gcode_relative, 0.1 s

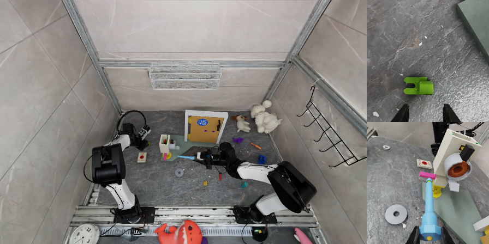R 254 -7 140, 23 93 -30, 94 -13 32, 24. L 404 315 53, 43 -29 -86, -56 -83 0, 36. Camera -120 63 901, 64 0 -77, 0 -100 0

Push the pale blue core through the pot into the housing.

T1 G91 G1 X8.1 Y-2.9 Z1.2 A0.3 B-0.7 C0.0 S0.0
T2 G91 G1 X0.0 Y0.0 Z0.0 A0.0 B0.0 C0.0 S36.7
